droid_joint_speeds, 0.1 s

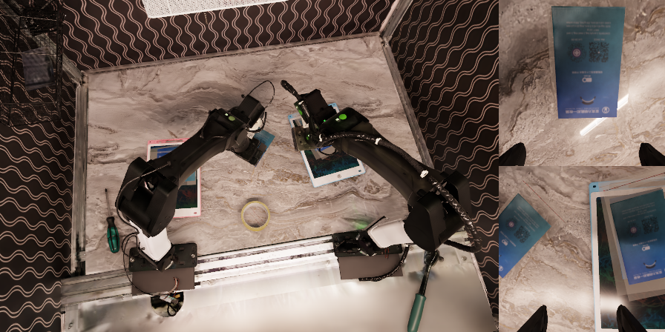R joints 32 89 69 -50 4 22, 303 -136 125, 31 11 -95, 16 -99 -6, 55. L joints -41 109 82 -53 2 -6, 300 43 79, 12 -13 -98, -58 -82 4, 92. Camera -25 36 918, 31 -1 -95, -7 -100 -2

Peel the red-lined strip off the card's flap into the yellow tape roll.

[0.01, -0.03, -0.05, 0.05, 0.00, -0.10, 0.41, -0.06, 0.06, 0.07, 0.01, -0.02, -0.07, 0.00]
